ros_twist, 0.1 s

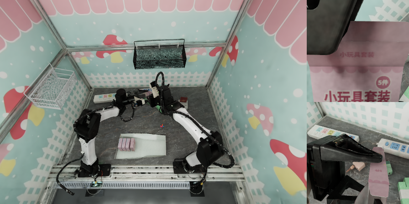R 380 -71 274, 70 55 -46, 54 -82 -17, 31. L 433 -49 220, 27 -96 -2, -51 -12 -85, 65. Camera -152 -93 922, 60 0 -80, -3 -100 -2

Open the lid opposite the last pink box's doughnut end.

right_twist: {linear: {x: -0.019, y: -0.017, z: -0.031}, angular: {x: -0.05, y: 0.05, z: -0.02}}
right_gripper: {position: 0.031}
left_twist: {linear: {x: 0.000, y: 0.000, z: 0.000}, angular: {x: 0.00, y: 0.00, z: 0.00}}
left_gripper: {position: 0.060}
